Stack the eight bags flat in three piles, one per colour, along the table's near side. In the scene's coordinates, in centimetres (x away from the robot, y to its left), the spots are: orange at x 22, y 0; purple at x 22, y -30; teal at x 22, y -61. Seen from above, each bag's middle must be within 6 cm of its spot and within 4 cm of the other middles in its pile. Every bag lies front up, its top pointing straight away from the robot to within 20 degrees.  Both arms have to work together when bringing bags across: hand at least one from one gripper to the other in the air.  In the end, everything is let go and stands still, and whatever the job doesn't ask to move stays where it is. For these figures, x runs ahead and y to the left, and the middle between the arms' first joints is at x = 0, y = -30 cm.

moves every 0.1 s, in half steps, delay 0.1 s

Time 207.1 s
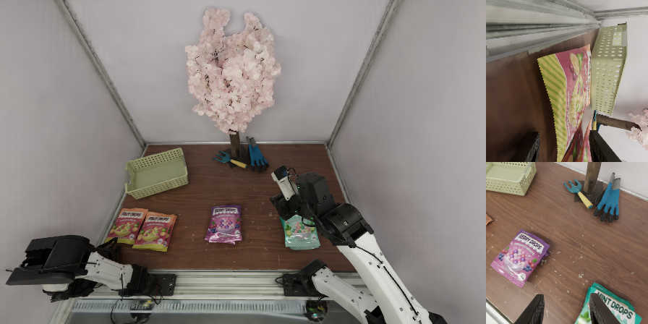C550 R528646336459566563584500554044 L367712321502540592506408540046

L504500538498496488500
L501500529499494487500
L497500518499494491500
L487498510498496499460
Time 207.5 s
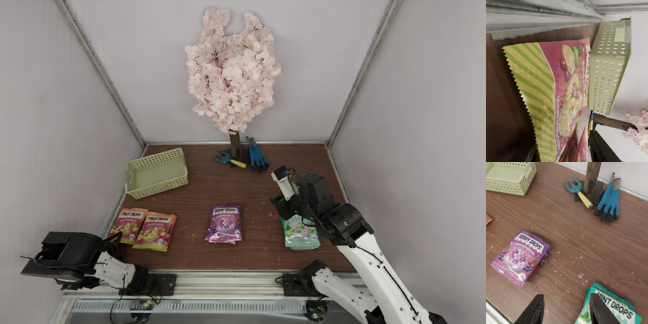C550 R528646336459566563584500554044 L370712327505540591500408540046

L487498506499498504460
L488496504500500506475
L488494504499500508491
L488488504499500508491
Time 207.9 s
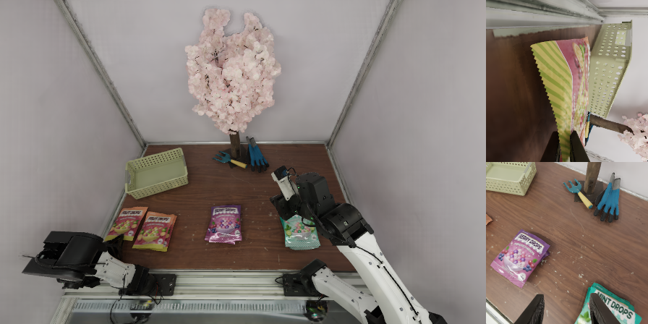C550 R528646336459566563584500554044 L370712327505540591497409540010

L488484504498500510491
L488470502499500508491
L487460499501500509491
L486442497501500507491
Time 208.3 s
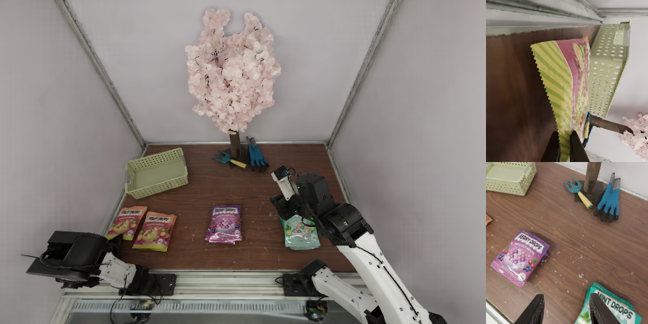C550 R528646336459566563584500554044 L370710327505541591497409541010

L485426494501502509491
L487428490501502509491
L492436488500502506491
L499462491
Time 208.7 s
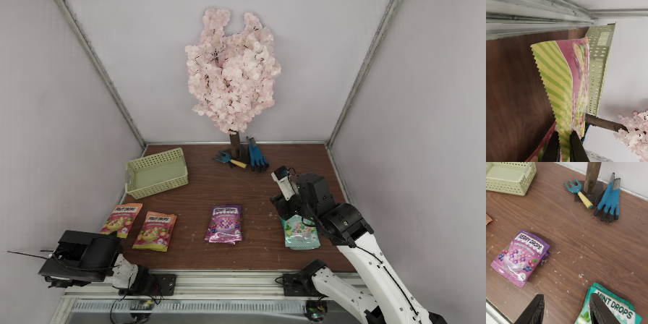C550 R528646336459566563584500554044 L368701326504541591499409541010

L501478496
L498488499
L491488501501500509491
L487490499500500511491
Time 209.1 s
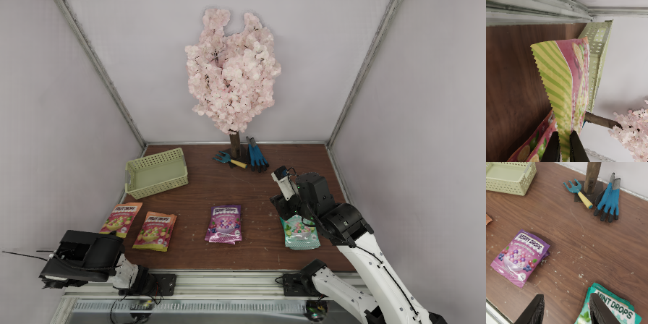C550 R528646336459566563584500554044 L370698325506541591496409541010

L485490500500500511491
L487492499501500509492
L487494499501500509492
L492496499500500506492
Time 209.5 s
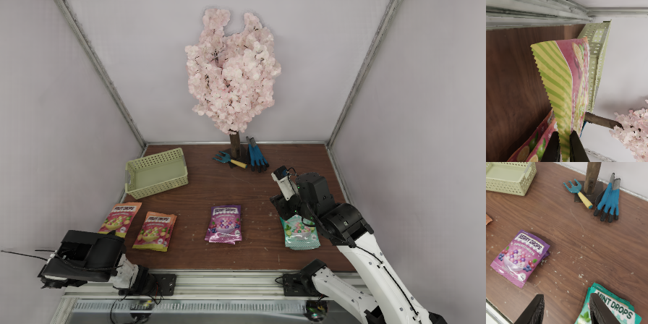C550 R528646336459566563584500554044 L369697325505541591498409541010

L494498500
L496498500
hold
hold
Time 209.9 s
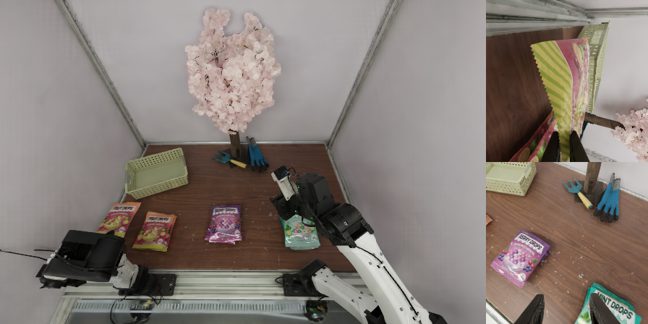C550 R528646336459566563584500554044 L369697325504541591500409541010

hold
hold
R485484505503492497540 L507482505
R473468508505486493540 L514462508503500499492
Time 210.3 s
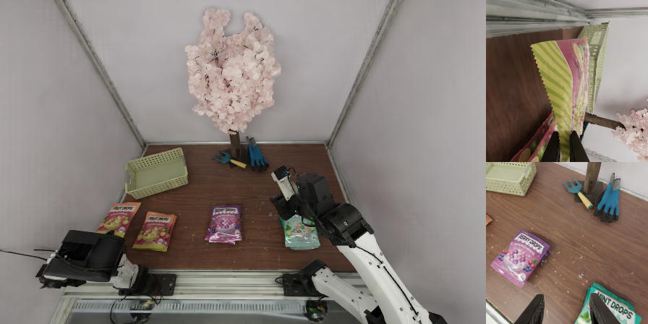C550 R528645336459565563584500554053 L368697325504541591501409541010

R438470516512466486523 L546446521507504494492
R409488517516450476500 L576440531510508487492
R377512515526436467500 L613446541513516479492
R360516517536428465500 L637456544514522471492
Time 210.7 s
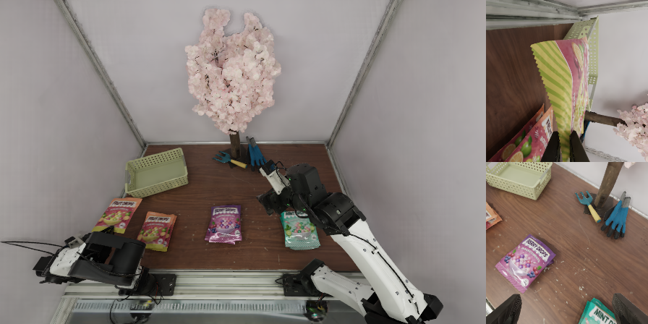C550 R518641339452565559573492568086 L373688328504541591509409540010

R348514514546424467500 L638456547510530470492
R346508513551422471500 L624448550507536473492
R343502515558424474500 L604446548500536478492
R340496518562424475500 L589448547496532488492
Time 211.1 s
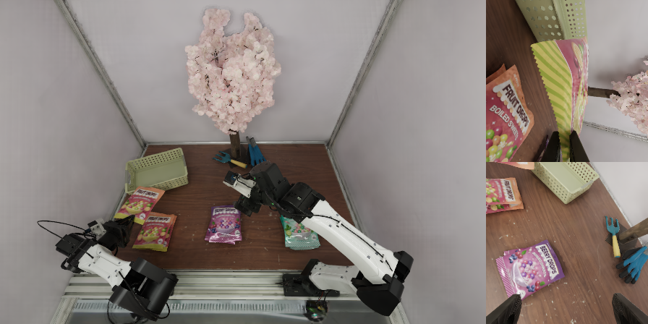C550 R494647341442566549537468587086 L396680335525537590512407535010

R339492519567426477500 L571456537494522493492
R338490521569426478500 L560464528494512498492
R339496519574428478500 L542478519497502497492
R338502517575428479500 L531484515499498497492
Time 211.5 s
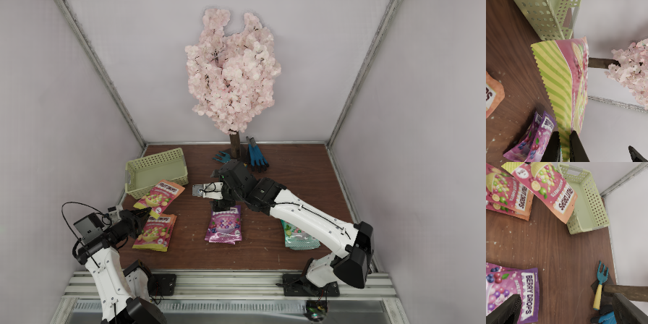C550 R469649345433560544499441580086 L412674339543537582515407534010

R352508509570434481500 L509490515501494498492
R365512504568440482500 L494500515498492499492
R392510495555450486500 L486506514500492500492
R411508490547458491500 L487506512501494503492
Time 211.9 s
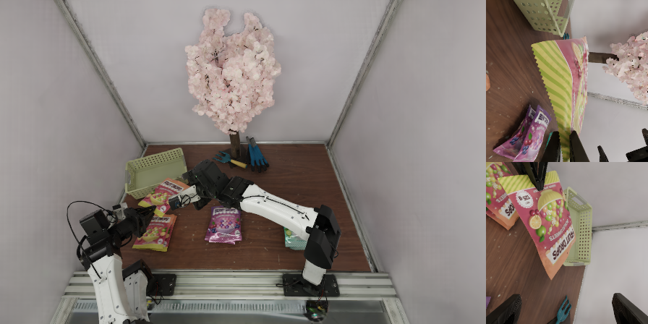C550 R447652349427554541470420552086 L416672339545537581514407535010

R444502488530472495500 L488504513503496503492
R468500487518482499500 L489504511503496503492
R482500486507488499500 L492504510
R484502485503492499500 L493502506
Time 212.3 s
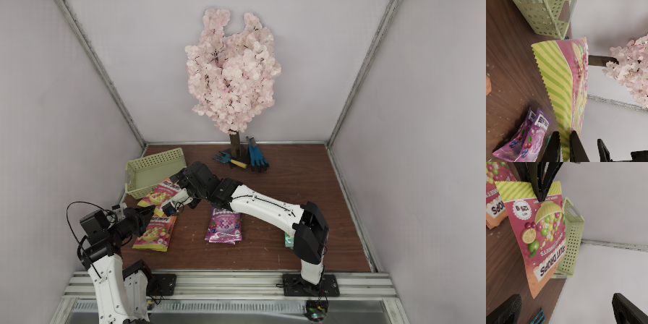C550 R440652349424551540462414535086 L415672340543537582513407535010

R487506484500492500500 L496500505
R487510484498494499500
R489512485496494499500
R493514491
